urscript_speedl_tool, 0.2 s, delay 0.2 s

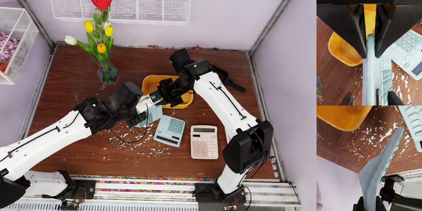R 10 646 331, -61 79 -6, 45 29 -84, 15. L -46 638 298, 40 79 47, 44 29 -85, 44. Camera 840, 2 90 44, 100 -2 0

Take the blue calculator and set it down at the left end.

speedl(in_tool([0.000, 0.000, 0.000, 0.00, 0.00, 0.00]), a=5) # right
rq_move(255) # right
speedl(in_tool([-0.002, 0.001, 0.002, -0.01, -0.01, 0.01]), a=5) # left
rq_move(154) # left
